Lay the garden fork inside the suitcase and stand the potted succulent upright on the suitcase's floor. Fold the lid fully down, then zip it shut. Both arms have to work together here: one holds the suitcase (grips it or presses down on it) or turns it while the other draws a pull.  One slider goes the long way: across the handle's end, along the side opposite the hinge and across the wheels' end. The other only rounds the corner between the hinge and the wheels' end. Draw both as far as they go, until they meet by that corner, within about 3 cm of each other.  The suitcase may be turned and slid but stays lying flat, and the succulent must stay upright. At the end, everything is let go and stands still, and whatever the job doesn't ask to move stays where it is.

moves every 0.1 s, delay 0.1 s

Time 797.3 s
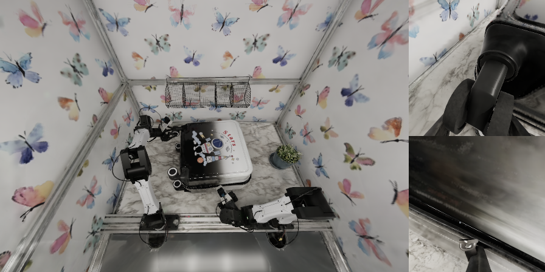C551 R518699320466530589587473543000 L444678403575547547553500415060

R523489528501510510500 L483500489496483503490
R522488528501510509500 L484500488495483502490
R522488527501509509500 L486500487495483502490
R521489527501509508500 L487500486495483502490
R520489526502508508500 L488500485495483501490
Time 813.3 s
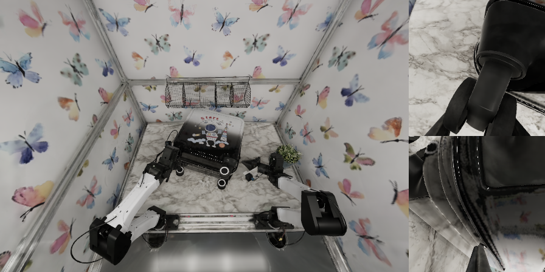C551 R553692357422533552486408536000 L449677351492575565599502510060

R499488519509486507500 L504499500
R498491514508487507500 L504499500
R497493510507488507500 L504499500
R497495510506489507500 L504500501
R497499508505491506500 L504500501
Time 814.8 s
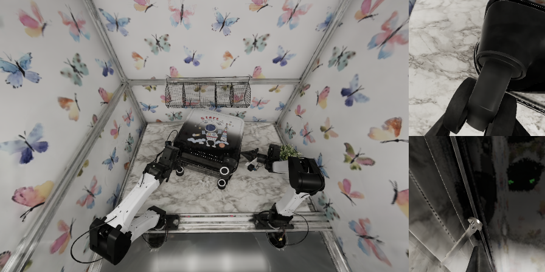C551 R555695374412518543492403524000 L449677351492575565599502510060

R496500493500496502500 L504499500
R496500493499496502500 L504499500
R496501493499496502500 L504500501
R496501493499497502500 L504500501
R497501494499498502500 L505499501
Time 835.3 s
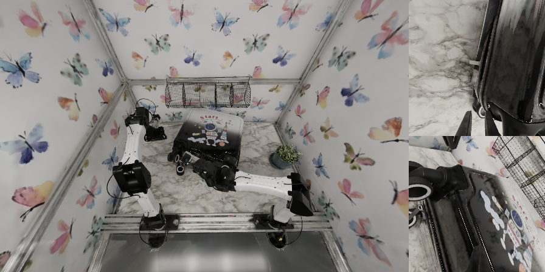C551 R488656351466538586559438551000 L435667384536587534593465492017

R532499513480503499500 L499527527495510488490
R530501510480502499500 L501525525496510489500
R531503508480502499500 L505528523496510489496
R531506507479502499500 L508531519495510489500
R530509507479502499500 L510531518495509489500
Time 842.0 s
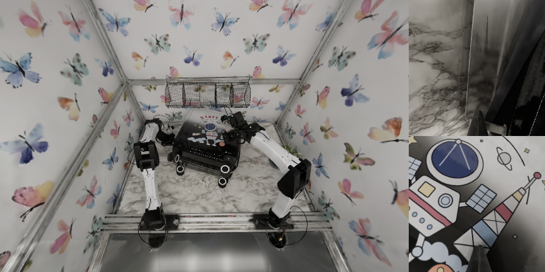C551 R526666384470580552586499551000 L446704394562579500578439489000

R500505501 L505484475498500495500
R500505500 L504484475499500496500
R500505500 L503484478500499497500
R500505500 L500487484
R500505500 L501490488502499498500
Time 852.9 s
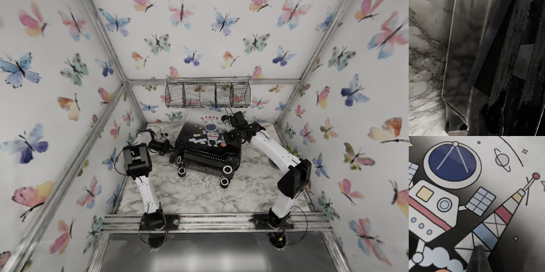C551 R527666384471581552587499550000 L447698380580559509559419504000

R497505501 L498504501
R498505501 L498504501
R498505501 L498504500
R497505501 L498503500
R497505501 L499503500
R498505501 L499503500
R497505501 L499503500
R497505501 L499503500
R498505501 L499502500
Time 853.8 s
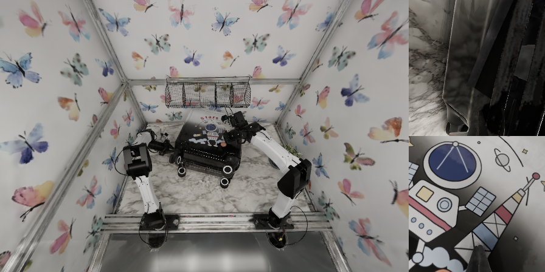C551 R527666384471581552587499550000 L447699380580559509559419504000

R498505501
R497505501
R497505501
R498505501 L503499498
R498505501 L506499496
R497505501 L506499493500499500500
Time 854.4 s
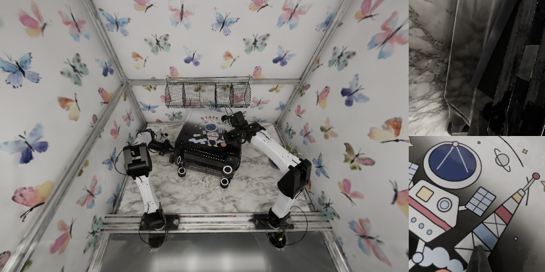C551 R527666384471581552587499550000 L447699381580560509560420503000

R498505501 L504498489498497500500
R498505501 L502495485
R497505501 L500489485501498501500
R498505501 L501486482501495500500
R498505501 L501487479501492499500
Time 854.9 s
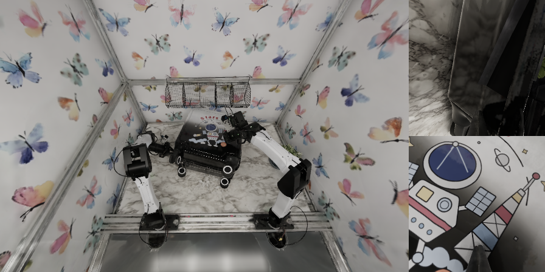C551 R527666384471581552587499550000 L447702378579561511561421504000

R497505501 L502487477500489497500
R497505501 L502487481502488496500
R498505501 L503487484503488493500
R497505501 L504487487504489491500
R497505501 L505487491503492492500
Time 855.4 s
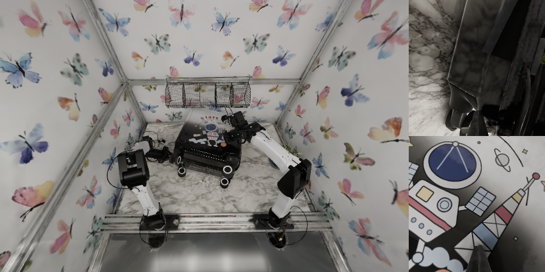C551 R527666384471581552587499550000 L446702369578560521558420512000

R498505501 L506487493503493491500
R497505501 L506486493504494491500
R497505501 L507486490504494490500
R498505501 L507486491503495491500
R498505501 L507486492503496491500
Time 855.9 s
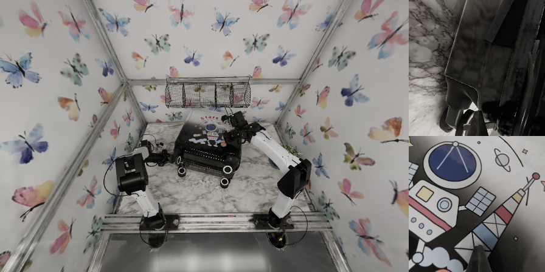C551 R527666384471581552587499550000 L447701366579555528553416514000

R497505501 L508486492503496491500
R497505501 L507486492503497492500
R498505501 L507486493503498493500
R498505501 L505487496502499494500
R498505501 L505488496502499494500
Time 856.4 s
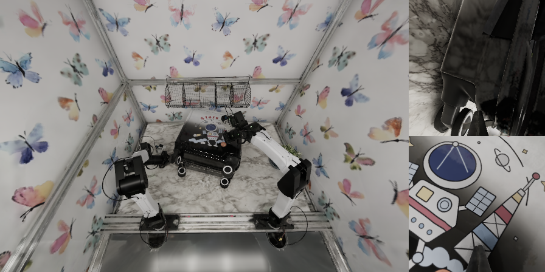C551 R527666384471581552587499550000 L448701365580552531550414515000

R497505501 L505488496502499495500
R497505501 L505488496502499495500
R498505501 L504489496501500496500
R498505501 L502492498501500497500
R497505501 L501497499
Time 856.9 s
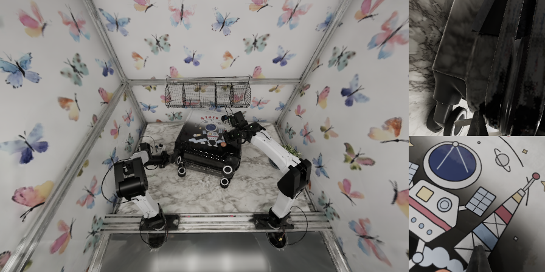C551 R527666384471581552587499550000 L449698364582548532546412513000

R497506501
R498505501
R497505501
R497505501
R498505501
R498505501 L502502498500499499500
R498505501 L504504496501499498500
R497505501 L506504493501498497500
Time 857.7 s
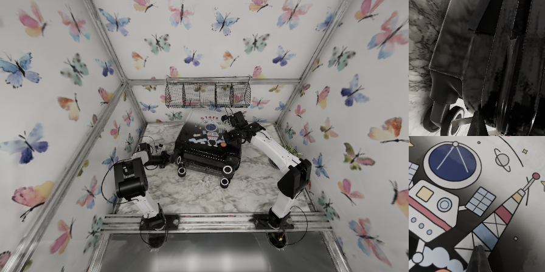C551 R527666384471581552587499550000 L449698363583546533544411514000

R497505501 L507503494503497496500
R498505501 L507501495504497495500
R497505501 L507499496505498495500
R498505501 L508498497505499495500
R498505501 L509497497506499495500
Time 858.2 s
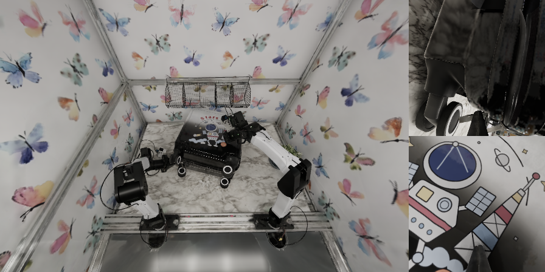C551 R527666384471581552587499550000 L452699359584541536538409515000

R497505501 L510497497506500495500
R498505501 L510496498506500495500
R497505501 L508496501506501497500
R498505501 L510496500506502497500
R498505501 L512496499506503496500
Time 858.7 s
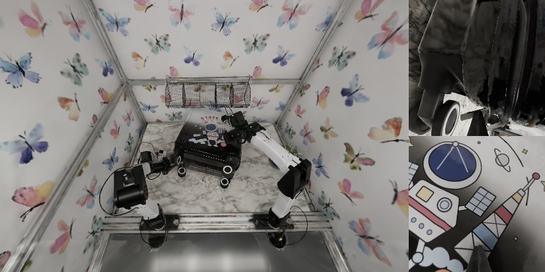C551 R527666384471581552587499550000 L453700357584536541534407512000

R498505501 L513496498506504496500
R497505501 L514495498505505496500
R497505501 L515495497504506496500
R497505501 L515495496504506496500
R498505501 L515496495503506496500
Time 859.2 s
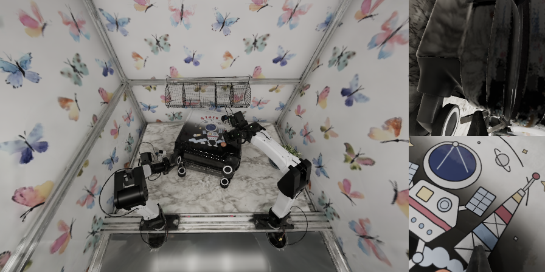C551 R527666384471581552587499550000 L453700358583534544534406508000

R498505501 L514496494501506496500
R497505501 L514496493500506496500
R497505501 L513496493500506496500
R498505501 L513497493500506496500
R498505501 L512497493500505496500
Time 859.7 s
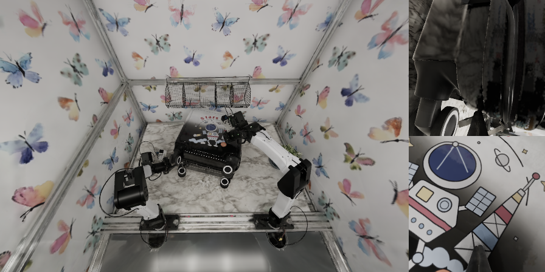C551 R527666384471581552587499550000 L454699358584533543534406506000

R497505501 L510497494500504496500
R497505500 L509497494500504496500
R497505500 L509497494500504496500
R497506500 L509497494500504496500
R497505500 L509497494500504496500
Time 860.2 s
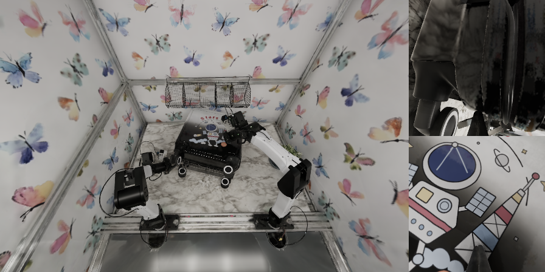C551 R527666384471581552587499550000 L454699358584533544534406506000

R497505500 L509497494500504496500
R497505501 L509497494500504496500
R497505501 L509497494500505496500
R497505500 L509497494500505496500
R497505500 L509497494500505496500
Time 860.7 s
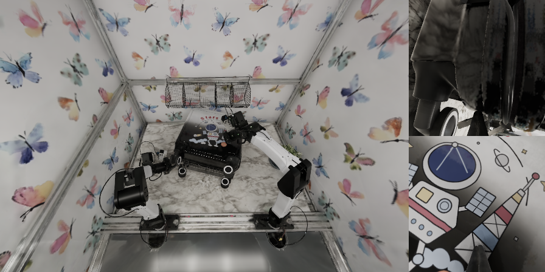C551 R527666384471581552587499550000 L454699358584533544534406506000

R497505500 L509497494500505496500
R497505501 L503497496500505497500
R497506501 L499496498500505496500
R497505500 L498496499500504496500
R497506500 L500496497500504496500
R497505500 L501497496500502497500
R497505500 L504497494500502497500
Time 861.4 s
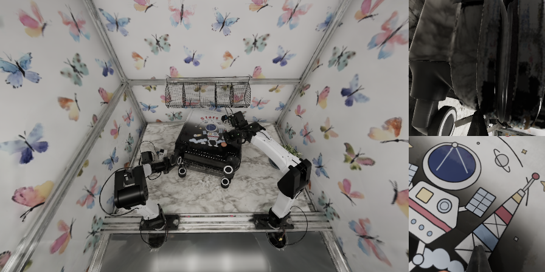C551 R527666384471581552587499550000 L454698358585532541533406505000

R497505500 L506497494500502497500
R497505500 L507498493499501497500
R497505501 L509498492499501497500
R497505500 L512498492499502497500
R497506500 L510499493499502497500
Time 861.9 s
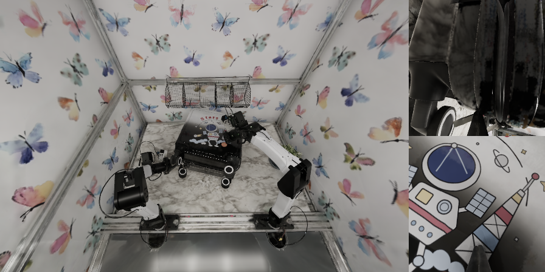C551 R527666384471581552587499550000 L455698357585531542533406504000

R496505500 L508499495499502498500
R496505500 L506499497
R496505500 L506499497
R496506500 L506499497
R496506500 L506499497
R496505500 L506499497
R496506500 L506499497
R496505500 L506499497
R496505500 L506499497
R496506500 L506499497
R496506500 L506499497
R496506500 L506499497
R496506500 L506499497
R496506500 L501497497500501500500
R496505500 L496495498500500500500
R496500500 L491493495
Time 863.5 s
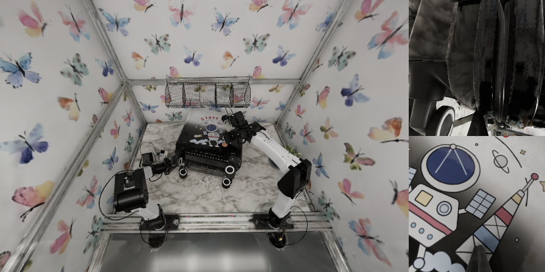C551 R527666384472581552587498550000 L456697356585531542532405505000

R496495500 L485492493
R497484497 L476489487
R499474494 L470488486
R500470492 L469490489502499504500
R500464491504499503500 L476496490501500504500
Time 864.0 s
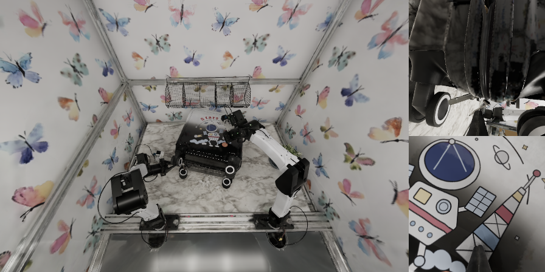C551 R528666383474584547587498550000 L450692353586528542529404505000

R499459493507499504500 L484503489499501504500
R496454497509499506500 L487505492499501504500
R495451500512499507500 L487504495500500504500
R493449504514500509500 L486504498500500504500
R492453506514500509500 L487505500500499504500
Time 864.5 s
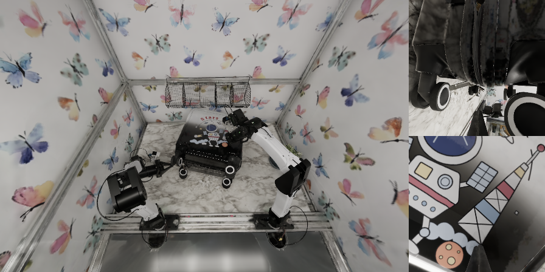C551 R531664377479589539586498551000 L446690349587528541528404504000

R492450507515500510500 L488506502500499504500
R491447508516500510500 L490506502500499505500
R491447508516500510500 L490507503500499505500
R492447508516500510500 L489507504500499505500
R491452509516500510500 L489507504500499505500
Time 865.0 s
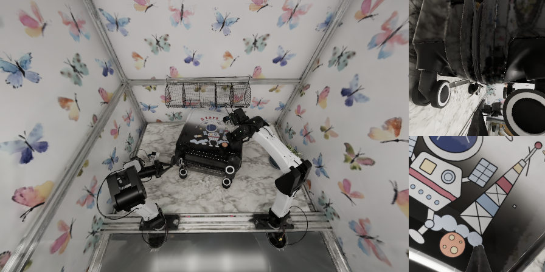C551 R532662375479590539586498551000 L446690348587527541528404504000

R491455510516500510500 L491507503499499504500
R491456511516500510500 L495507501499500504500
R490456511516500510500 L498506499498500503500
R490456511516500510500 L498504499
R490456512516500510500 L499502500
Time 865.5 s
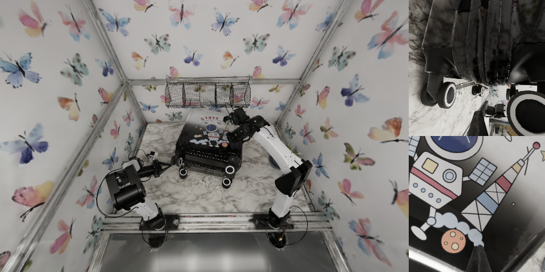C551 R532661375479590539586498551000 L444691349586530542532405504000

R491459511515500510500
R493464510514500509500
R495474508511500507500
R495485507507500504500
R495496506503500502500
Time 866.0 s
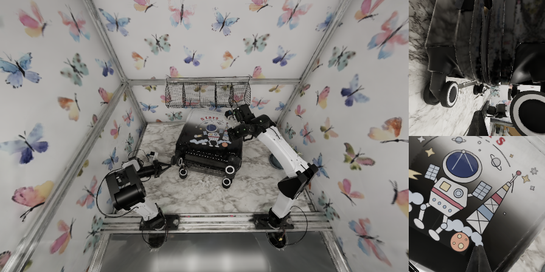C551 R530650377472582550586499551000 L444691349586531541532405505000

R497503504
R498505503
R499506502
R500506501
R500506501
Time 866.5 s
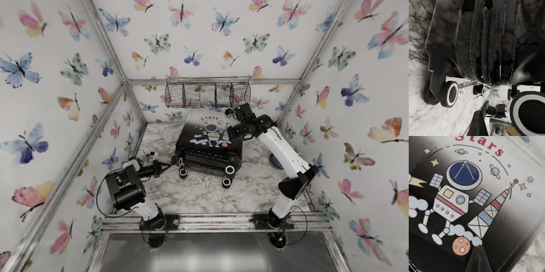C551 R529649377471580552586499551000 L444691349586531541532405505000

R500506501
R500505501
R500504500
hold
hold
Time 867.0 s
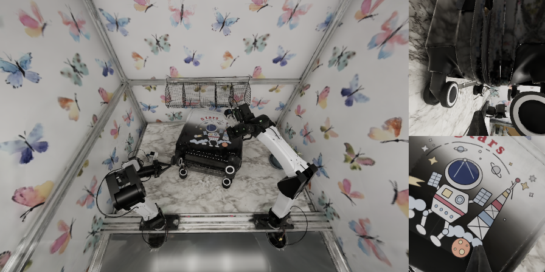C551 R529650378471581551586499551000 L443691349585531542532405505000

hold
R502499498499500500514 L498499499501500500514
R503498496499500500511 L496499498501501500511
R504495493499500500533 L492498496501501500536
R506492491500501500525 L489498494500500500527
R506491491500501500514 L492499493499500499515
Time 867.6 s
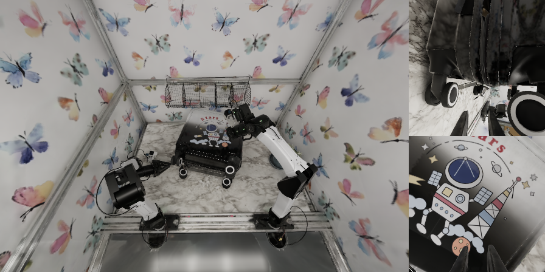C551 R529651377471582550586499551036 L441691350585531542532405504038

R506488490501501500529 L494499492499501500526
R507486489501500500528 L495500492499502500526
R507483488502500501515 L494500492499501500514
R507482488 L495501491
R507482488503500501511 L496502491498502500512
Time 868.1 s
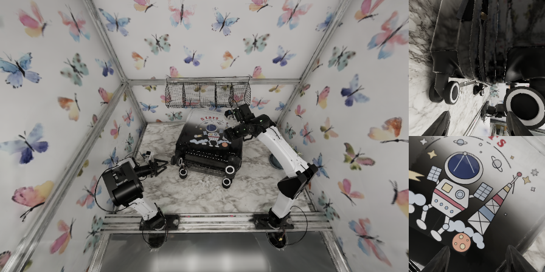C551 R530650376472583549586499551064 L438689349585530543531405503064

R507483488502500501511 L495502492498502500512
R506485490502500501507 L497502493498502500507
R505487492 L499502493
R504488493 L501502493
R504487493 L501502494
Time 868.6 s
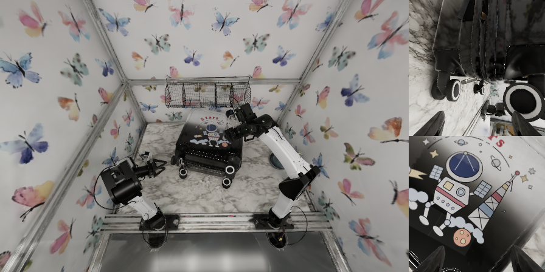C551 R531649375472583549586499551075 L437689348585529543531405502075

R504487493 L501502494
R504487493 L501502495
R503488494 L500502496
R502492496 L500502497
R501498499 L500501498
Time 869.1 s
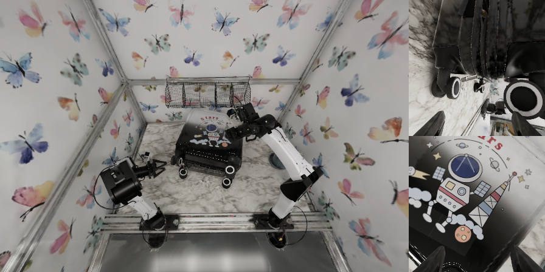C551 R532645373471581551586499551075 L437690347586530541532405504075

R500502500
R500504501
R500504501
R499503501
R500503501
R500503501
R500503501
R500503501
R500503501
R500503501
R499503501
R499503501
R499503501
R499503501
R499503501
R499503501
R500503501
hold
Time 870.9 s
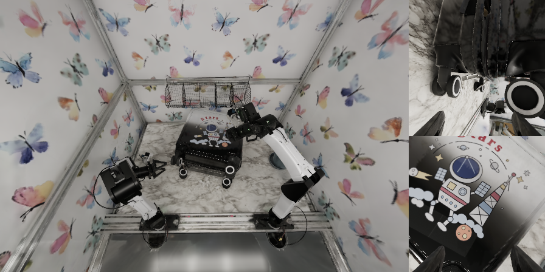C551 R532645373471581551586499551075 L437690347586530541531405504075

hold
hold
hold
hold
hold
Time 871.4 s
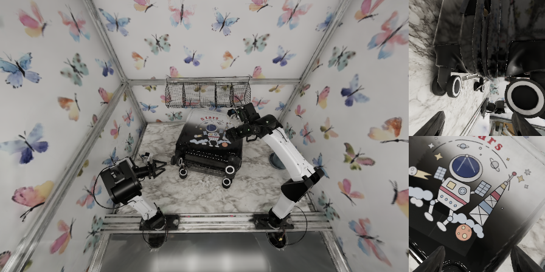C551 R532646373471581550586499551075 L437690347586530541531405504075

done
